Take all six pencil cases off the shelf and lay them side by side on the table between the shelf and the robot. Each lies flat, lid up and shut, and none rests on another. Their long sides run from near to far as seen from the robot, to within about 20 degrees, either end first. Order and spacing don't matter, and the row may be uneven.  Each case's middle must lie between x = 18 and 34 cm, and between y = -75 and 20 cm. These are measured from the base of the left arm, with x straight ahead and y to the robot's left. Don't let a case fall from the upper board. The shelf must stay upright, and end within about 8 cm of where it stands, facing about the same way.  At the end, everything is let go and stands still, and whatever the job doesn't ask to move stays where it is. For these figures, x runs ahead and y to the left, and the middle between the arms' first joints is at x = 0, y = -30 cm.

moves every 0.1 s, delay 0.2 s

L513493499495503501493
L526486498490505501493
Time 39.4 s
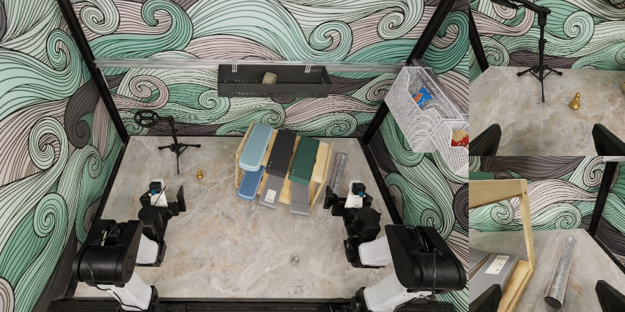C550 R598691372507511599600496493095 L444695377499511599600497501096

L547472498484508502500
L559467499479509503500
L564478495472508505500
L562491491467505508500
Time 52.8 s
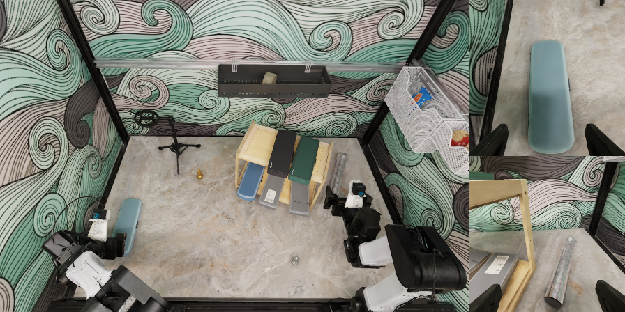C550 R598691372507511599600496493095 L406702338497566575600508496081

L571469507491499495500
L566475508491495496500
L560477511492491498500
L555477516495487500500
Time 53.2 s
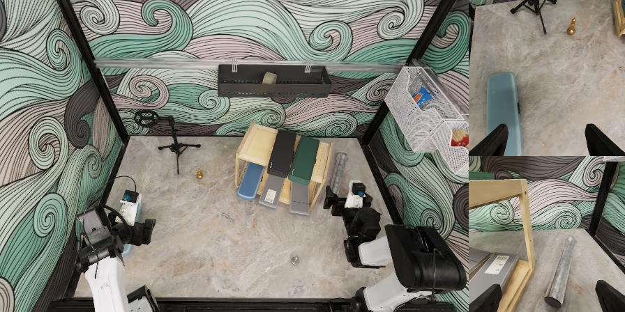C550 R598691372507511599600496493095 L434687343513566574597505478081

L553474521497485502500
L553472526500484503500
L554468530503483503500
L557466532505485503500
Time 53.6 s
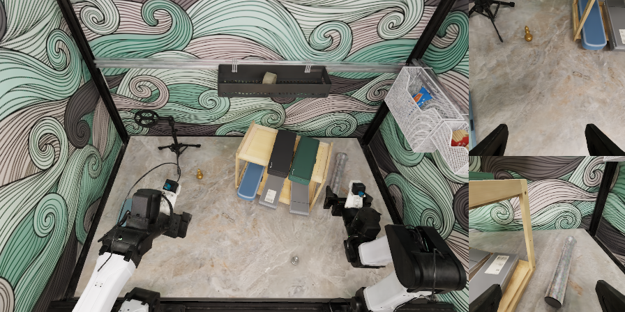C550 R598691372507511599600496493095 L462681344522572566595500468081

L559464532506487502500
L562462532507489502500
L564463530506491502500
L566465528506493502500
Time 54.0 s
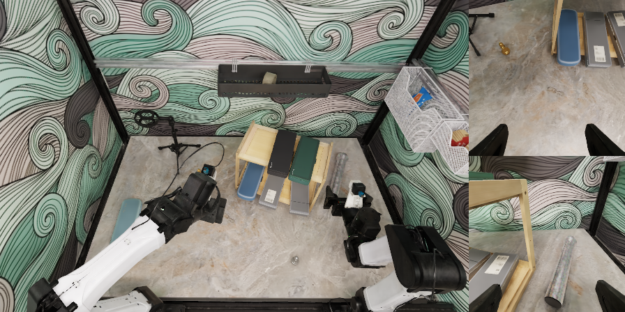C550 R598691372507511599600496493095 L484675350520574564595501470081

L566468527505495503500
L565470525505497503500
L557475522504498504500
L548481519504499505500
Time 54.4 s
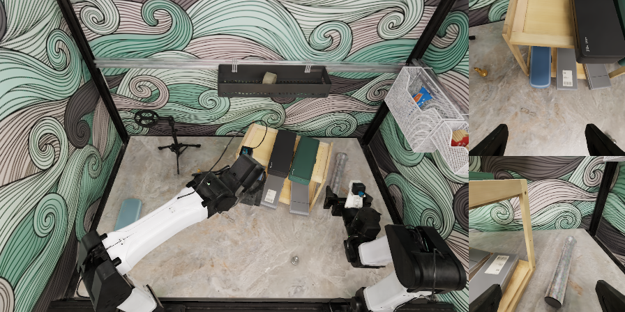C550 R598691372507511599600496493095 L513663358522572566595500469081

L531488514503498506500
L521493511503498506500
L507499507503497507500
L500501506503497506500
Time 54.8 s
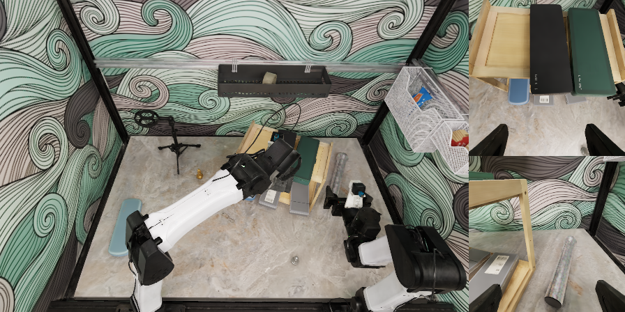C550 R598691372507511599600496493095 L531656363525571566594499466081

L497503505503496506500
L498501506504496505500
L499500507505496504500
L499500507505496504500
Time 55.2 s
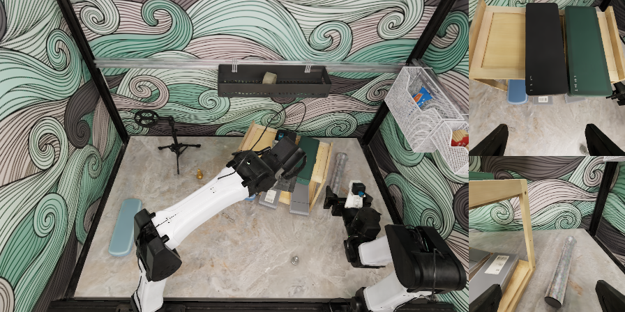C550 R598691372507511599600496493095 L532656363524573564594500465081

L499500507504497503500
L499499506503498502500
L498498504502498501500
L499498502
